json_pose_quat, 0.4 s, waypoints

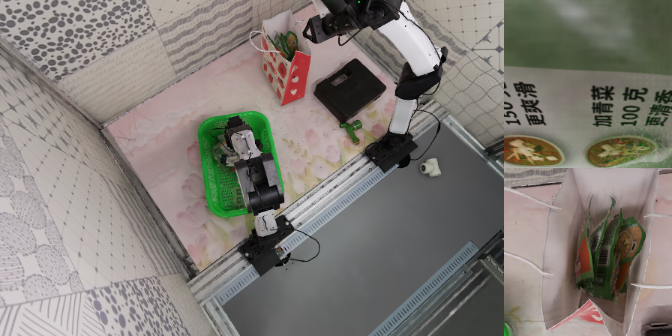R 395 -136 368, 64 3 -77, -7 -99 -10, 30. L 246 166 21, -20 -24 -95, 80 -60 -2, 85. Camera -15 389 1033, 24 -19 -95, -59 -81 1
{"right": {"position": [0.395, -0.136, 0.368], "rotation": [0.034, -0.940, 0.048, -0.337], "gripper": 0.030}, "left": {"position": [0.246, 0.166, 0.021], "rotation": [0.062, 0.882, 0.444, -0.145], "gripper": 0.085}}

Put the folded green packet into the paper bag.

{"left": {"position": [0.244, 0.167, 0.022], "rotation": [0.058, 0.881, 0.445, -0.148], "gripper": 0.086}}
